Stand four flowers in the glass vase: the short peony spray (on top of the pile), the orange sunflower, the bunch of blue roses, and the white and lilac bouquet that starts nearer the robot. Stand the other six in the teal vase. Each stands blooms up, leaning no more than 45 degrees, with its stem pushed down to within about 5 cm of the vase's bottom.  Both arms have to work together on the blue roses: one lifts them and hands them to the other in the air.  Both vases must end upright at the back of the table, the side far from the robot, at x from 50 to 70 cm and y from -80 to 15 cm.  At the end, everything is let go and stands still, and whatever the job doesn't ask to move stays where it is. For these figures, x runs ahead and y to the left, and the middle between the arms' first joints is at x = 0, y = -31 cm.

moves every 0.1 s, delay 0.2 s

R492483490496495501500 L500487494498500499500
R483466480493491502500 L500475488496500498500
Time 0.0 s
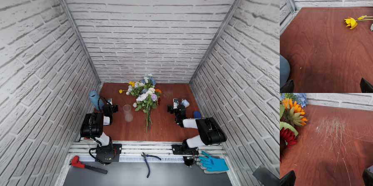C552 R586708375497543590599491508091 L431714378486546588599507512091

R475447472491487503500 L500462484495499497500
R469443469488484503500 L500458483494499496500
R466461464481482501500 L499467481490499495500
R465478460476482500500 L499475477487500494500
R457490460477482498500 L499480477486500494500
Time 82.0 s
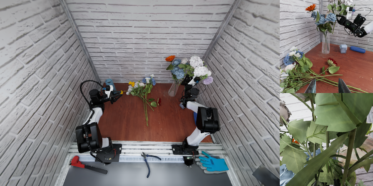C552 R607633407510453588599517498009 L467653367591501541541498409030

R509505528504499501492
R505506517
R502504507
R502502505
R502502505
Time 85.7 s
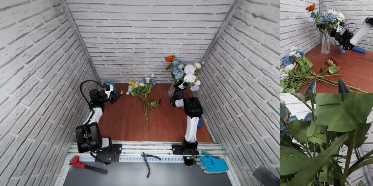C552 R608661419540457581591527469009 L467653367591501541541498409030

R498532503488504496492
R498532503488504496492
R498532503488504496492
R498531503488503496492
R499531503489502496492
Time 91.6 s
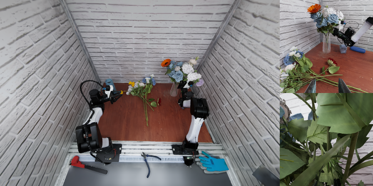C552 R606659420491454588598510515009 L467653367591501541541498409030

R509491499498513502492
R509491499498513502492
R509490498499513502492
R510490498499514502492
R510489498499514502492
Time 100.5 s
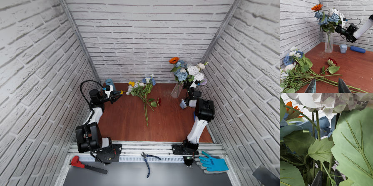C552 R613655417477458588595510530013 L467653367591501541541498409030

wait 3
R502500499500504499500
R502501498500508498500
R503502496500511497500
R500502495499512497500
R498499493500512496500
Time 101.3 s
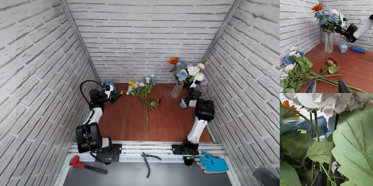C552 R614656417481459589596511526013 L467653367591501541541498409030

R497494492501512494500
R497490490502512494500
R497487489503512493500
R498489488502513493500
R500491488501514493500
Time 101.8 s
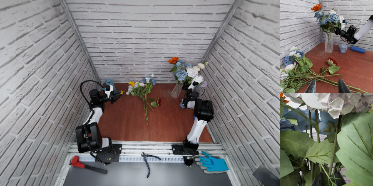C552 R615660417493462592599510512014 L467653367591501541541498409030

R501494488501514493500
R502496489500514493500
R503499489499514493500
R504502488498515493500
R504502490498512494500
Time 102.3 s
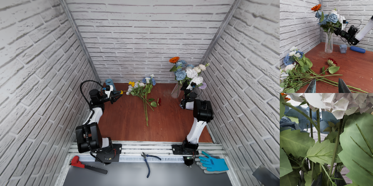C552 R615661415504462593600505498014 L467653367591501541541498409030

R504501492498508495500
R503501494498505496500
R503501494498504497500
R501500495498503498500
R502500495498503498500
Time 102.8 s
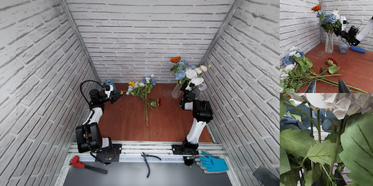C552 R615661414510462592599501489014 L467653367591501541541498409030

R502500496
R501500498
R499499499
hold
hold
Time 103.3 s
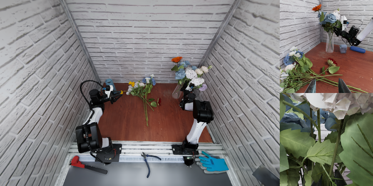C552 R615661412513464592599499486014 L467653367591501541541498409030

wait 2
R499502500
R499504500500501502500
R499507501
R500509501500502503500
R500512501499501504500
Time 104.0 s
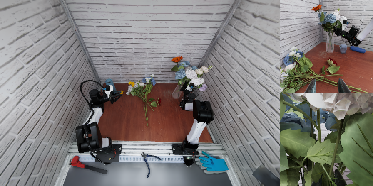C552 R616661412513464592599499486014 L467653367591501541541498409030

R499514502499501504500
R499517502499500504500
R498518503499499504500
R499520504499498504500
R498520504499498504500
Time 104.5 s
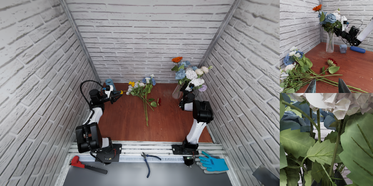C552 R616662412516465592599501483014 L467653367591501541541498409030

R498520504498498503500
R498520504497498503500
R498520505497498503500
R498520505497498503500
R498520505497498503500
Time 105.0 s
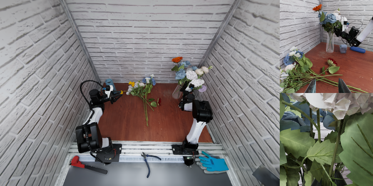C552 R616663412517463592599503483014 L467653367591501541541498409030

R498520505496498503500
R498520505496498502500
R497520506494498502500
R498518506494498501500
R498518506493498501500
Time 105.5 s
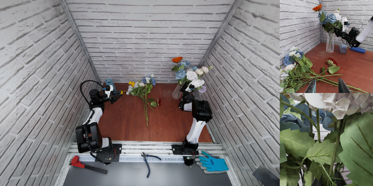C552 R616663411517460590599505484014 L467653367591501541541498409030

R498517506493499500500
R498517506493499500500
R499516506493500500500
R499516506494500500500
R499515505494500500500
R499515505494500500500
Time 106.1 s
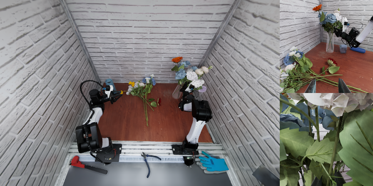C552 R616663411517460590599506484014 L467653367591501541541498409030

R501506502
R503493498
R503491497503501499500
R503491497503501499500
R503491497502501499500
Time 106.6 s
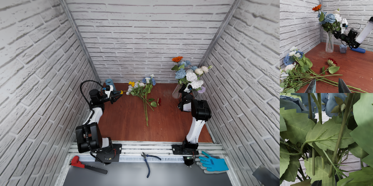C552 R615669413515468593599506486014 L467653367591501541541498409030

R502491497502501499500
R501492497
R501492498
R501492498
R501492498
R500492498
R500492498503500500500
R500492498503500500500
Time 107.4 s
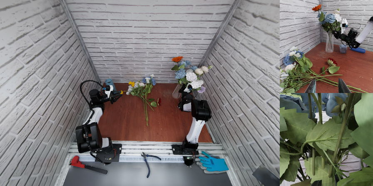C552 R615669413515468594599505486014 L467653367591501541541498409030

R500492497503500500500
R500492498503500500507
R500493498503500500507
R499493498503500500500
R499493498503499500500
